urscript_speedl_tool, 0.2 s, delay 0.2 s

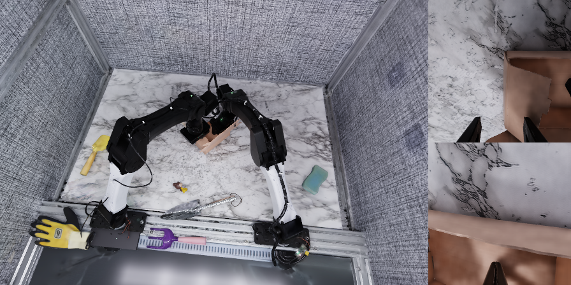R 15 899 519, -39 91 -9, 68 35 64, 0. L -59 836 447, 1 100 0, 75 0 66, 42. Camera 915, 1 89 46, 100 -2 0

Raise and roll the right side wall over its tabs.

speedl(in_tool([0.000, 0.000, 0.000, 0.00, 0.00, 0.00]), a=5) # right
rq_move(255) # right
speedl(in_tool([0.001, 0.005, 0.032, 0.00, 0.00, 0.00]), a=5) # left
rq_move(137) # left
